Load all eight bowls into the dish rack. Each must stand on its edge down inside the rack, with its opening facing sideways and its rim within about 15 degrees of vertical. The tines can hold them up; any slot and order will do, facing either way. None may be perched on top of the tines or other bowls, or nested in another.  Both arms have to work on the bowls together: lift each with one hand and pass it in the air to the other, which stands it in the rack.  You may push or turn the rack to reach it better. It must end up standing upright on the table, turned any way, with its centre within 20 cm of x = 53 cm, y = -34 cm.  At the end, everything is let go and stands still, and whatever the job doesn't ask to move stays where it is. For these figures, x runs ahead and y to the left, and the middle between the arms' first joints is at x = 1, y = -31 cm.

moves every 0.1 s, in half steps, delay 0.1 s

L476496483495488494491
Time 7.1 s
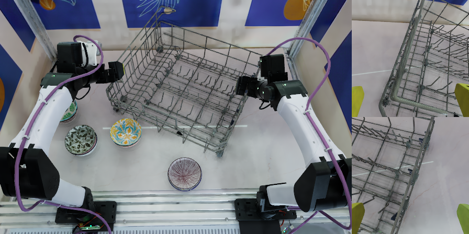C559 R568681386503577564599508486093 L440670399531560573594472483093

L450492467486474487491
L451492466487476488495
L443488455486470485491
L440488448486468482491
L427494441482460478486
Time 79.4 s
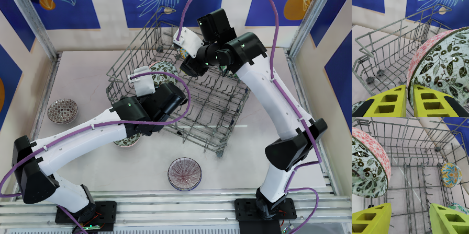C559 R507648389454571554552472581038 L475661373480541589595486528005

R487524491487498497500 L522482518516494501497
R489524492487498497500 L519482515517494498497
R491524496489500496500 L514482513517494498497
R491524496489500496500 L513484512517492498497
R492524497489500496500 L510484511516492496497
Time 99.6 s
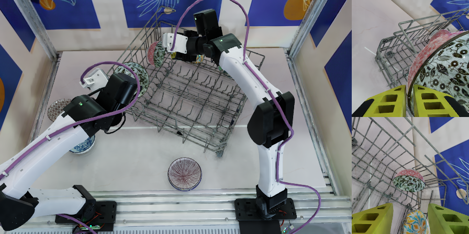C559 R494662418433554551506436577034 L453663369487559580577455546005

R510362423490504525500 L556456579538478496497
R508366419490504525500 L561466577538480496497
R513376433496504522500 L540468561534480496497
R508392444499504521500 L529466553533480494497
R504406455501504520500 L523464549533480494497
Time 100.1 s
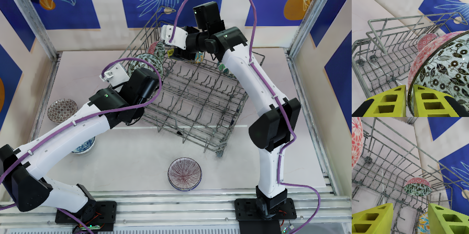C559 R492652408431555546514448584034 L464663378485552584576452544005

R499412462503502519500 L524470548531480495497
R502410468507502519500 L522476543529482496497
R505408475509502518500 L517478538527482495497
R503416476511502517500 L515472535526484494497
R500420473510500515500 L516472532526484494497
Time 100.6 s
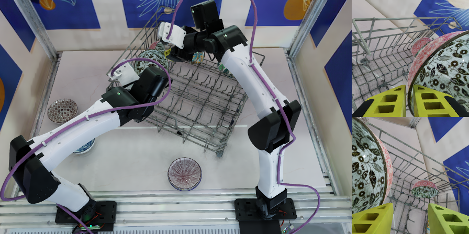C559 R490649405430556544519454587034 L469664383482548586575450543005

R498426474510498515500 L516470532526486494497
R498426474510498515500 L521468532525486492497
R496428475509498513500 L521466532527488491497
R501430479511498512500 L516466528525488492497
R510430488514498513500 L505470522522486495497
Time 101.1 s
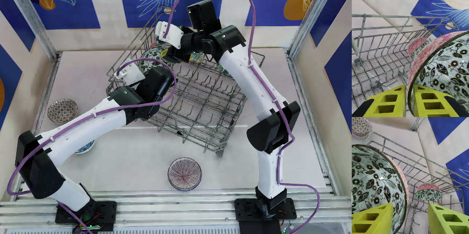C559 R487647401429555543520457588034 L472664385482545587574448542005

R513442495513500512500 L497474521519486497497
R514446497513500509500 L497476520519486497497
R514446497513500509500 L496476518519486497497
R515446499513500509500 L494478519519486497497
R514446497513500509500 L495480516517486498497
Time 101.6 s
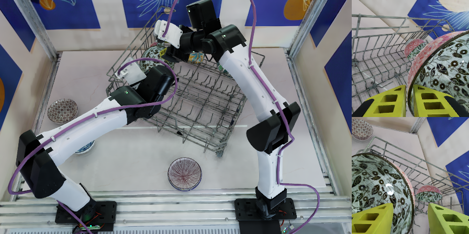C559 R487646401428555543520458588034 L473663386482543588573446541005

R511448495513498509500 L492482511513488500497
R512450496513498509500 L494486505509490500497
R511458499513500507500 L495488503506494499497
R506472504509500504500 L496494502
R498492505
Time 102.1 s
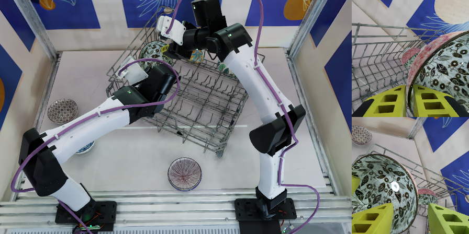C559 R488640399426550545522455587034 L472661388477537590570442542005

R496506506
R496514506 L499504498
R496516506 L499504498
R496516506 L499504498
R498516505 L499504498
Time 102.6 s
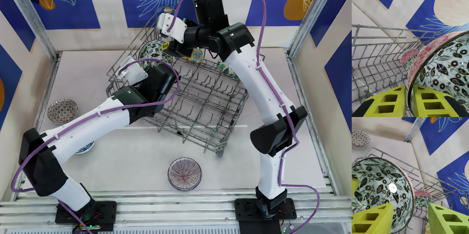C559 R488638399425548546522453585034 L472660388477537590570442541005

R498514505 L499504498
R498516505 L499504498
R498514505 L499504498
R497514504 L499504498
R488520513501500497500 L499504498
R482522518504500498500 L499504498
R478524523 L499504498
R478522518505500497500 L499504498
R481524516 L499504498
R485522514 L499504498
R484524513 L501504497
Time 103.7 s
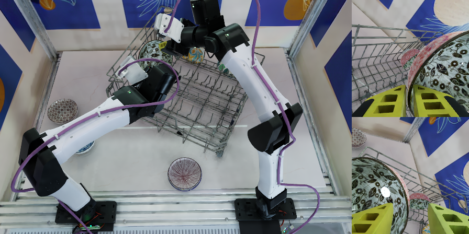C559 R486639403424546547522451584034 L472660388477537590570442542005

R484530513 L501504497
R484532513
R486530507
R488524504
R489520501
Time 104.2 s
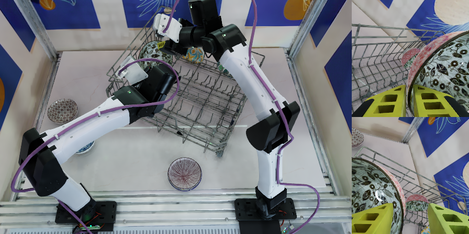C559 R485641405424546547522450584034 L472661388477537590570443542005

R489518501
R491518500
R491520500498502496492
R491518500498502496492
R496514502
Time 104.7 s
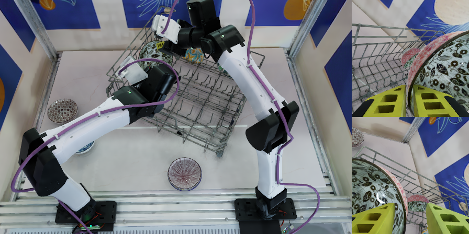C559 R484642405425546547521450584028 L472661388477537590570442542005

hold
hold
hold
R502498499500500500494
R500498500498500501494
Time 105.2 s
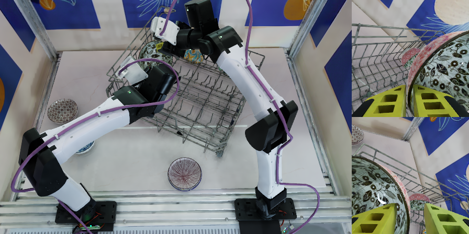C559 R484643405425547547521450584025 L472661388477537590570443542005

hold
hold
hold
R502496499
R502494499500500500479
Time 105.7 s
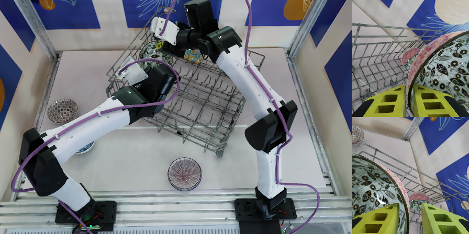C559 R484644405426548547521450584021 L472661388477537590570443542005

R502494499500500500479
R504492503503502501494
R504492503501502502495
R503490501501502502495
R503490501
R500492500
R501492502
R501492502
R501492502
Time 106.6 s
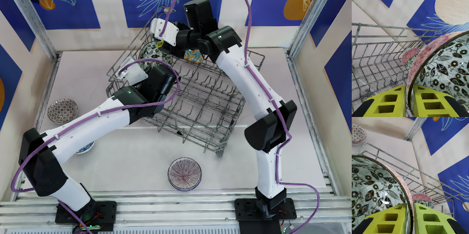C559 R483644404425548545519450585006 L472661388477537590570442542005

R500492500
R500492500
R501494502
R501494502
R500494500
R500494500
R500494500
R501494502
R501494502
R500494500
R500494500
R500494500
R500494500 L500500500500500500521
R500494500 L500500500500500500521
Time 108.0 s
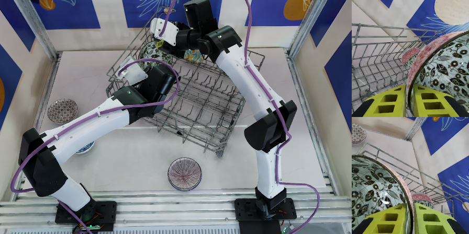C559 R483644405426549546520451585005 L472661388477537590570442542007

R499494498 L500502500498500501515
R495498496504494500496
R495498496506492499496
R495500496506492499496
R495506503504494498496 L504494482
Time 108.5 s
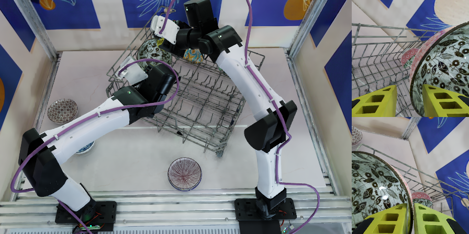C559 R484643405427548548524452584005 L472661388477537590570442542024

R492512511502494499496 L510486461
R488522520507488496496 L483492448490500503500
R482532531512482496496 L447496444483496502500
R482536536515480495496 L423500450480492501500
R483536533518480495496 L410522460474492502500
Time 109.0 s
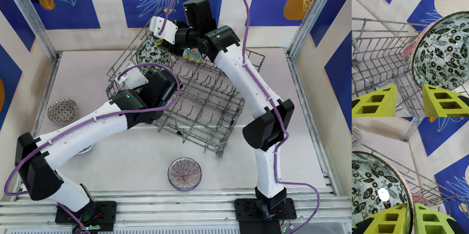C559 R482645408425547547520448583005 L472659381479540589570442542024

R484526526521478496496 L409550470467492506500
R481520521521476498496 L409570475461494507500
R481530521521474496496 L413574475460494505505
R482544522517474494496 L415572474458496501505
R482552522516476492496 L418568475460496500500
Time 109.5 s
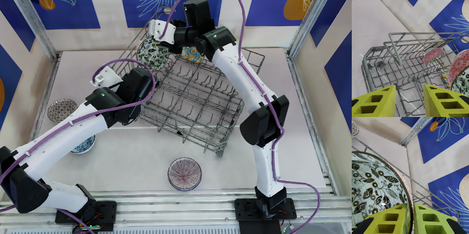C559 R480647412420541544510437577005 L455663377473552581565448555028

R483548520517476494496 L419568474461496498500
R484538517520476494496 L421572473460496496500
R483534515521476496496 L423570472460496496500
R483540515520476494496 L426570473459496494500
R483546515518474495496 L427570472460498491500
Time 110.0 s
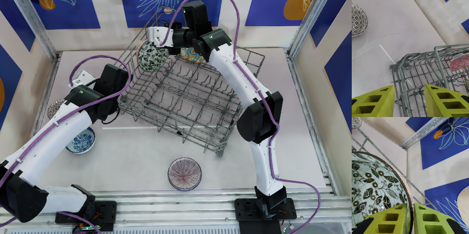C559 R477651416417539540500428569005 L437672375469566568556455569029

R486548516517476494496 L429570471461498489500
R488544515518476495496 L430568473463496485500
R487536514521476496496 L433566474464496482500
R486526512521476498496 L436566476467496479500
R485524510523474497496 L437568478469496478500
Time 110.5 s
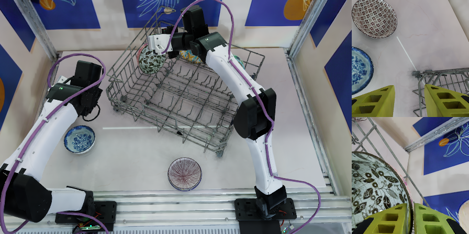C559 R474659419414538533489421561005 L420681373469579553544462581029

R485526510523474497496 L439572482469496475500
R488530511521476496496 L441576485469498475500
R489536510519476497496 L443578489473498473500
R490540507519476497496 L444576491477496472500
R490540507519476497496 L444570495481496472500
